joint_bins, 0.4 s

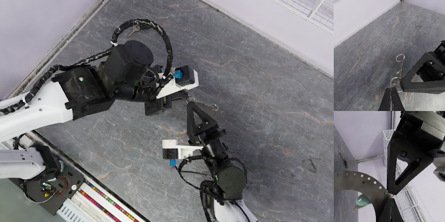R joints 39 119 46 89 -22 -76, 345 59 188, 45 86 24, 1 -28 96, 2. L joints -23 79 60 -18 20 18, 352 93 205, 54 -61 -58, -77 -64 -4, 2. Camera 169 7 769, 22 16 -96, 58 -81 0

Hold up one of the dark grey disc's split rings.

128 127 128 126 128 128 0 127 128 129 127 127 128 0
